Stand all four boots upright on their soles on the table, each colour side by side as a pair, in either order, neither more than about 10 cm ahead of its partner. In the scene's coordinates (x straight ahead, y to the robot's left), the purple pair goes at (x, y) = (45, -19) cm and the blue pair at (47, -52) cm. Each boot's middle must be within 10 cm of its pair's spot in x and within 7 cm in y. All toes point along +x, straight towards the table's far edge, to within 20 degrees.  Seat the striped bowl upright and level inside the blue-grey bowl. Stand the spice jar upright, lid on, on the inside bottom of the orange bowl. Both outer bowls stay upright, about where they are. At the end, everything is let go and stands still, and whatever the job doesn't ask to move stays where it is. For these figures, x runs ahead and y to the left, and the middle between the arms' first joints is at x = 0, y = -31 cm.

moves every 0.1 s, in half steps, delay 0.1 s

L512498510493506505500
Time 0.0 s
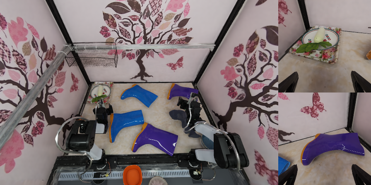C550 R592681381514526595596518480096 L427700380474528592596502527095

L526494522485514508500
L547486538474526515500
L563476546466536521500
L566478543456542523500
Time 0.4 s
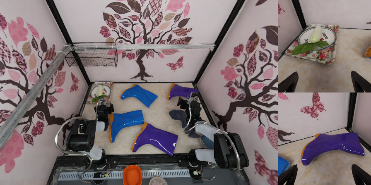C550 R592681381514526595596518480096 L430699384478534591598507520095

L563492534448544524500
L554508523439544521500
L551520515433546519500
L552530510430548516500
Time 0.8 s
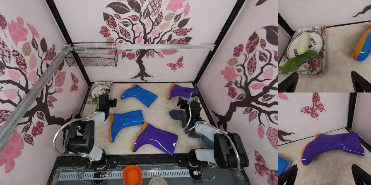C550 R592681381514526595596518480096 L438691394492548587598519499095

L553538503427550514500
L559536498428552510500
L566526497432554505500
L572522502439558503500
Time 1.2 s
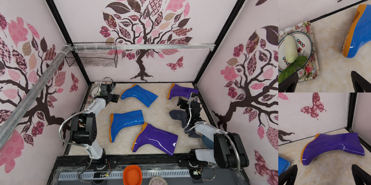C550 R592681381514526595596518480096 L445690401505570571594521472095

L577522503445562500500
L576530507452568498500
L570536510458570493500
L560540507467568490500
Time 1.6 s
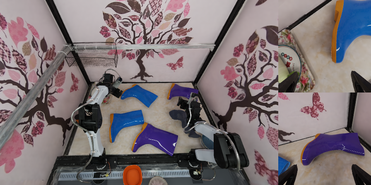C550 R592681381514526595596518480096 L454689409521583552581514444095

L554540502474562488500
L540534490478550489500
L530526486484540488500
L518518482487526491500
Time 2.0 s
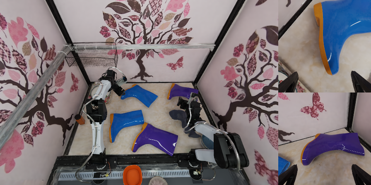C550 R592681381514526595596518480096 L462694414536586536563506423095

L510512479488516492500
L506510481490510494500
L503508487492506493500
L504510490494504495500
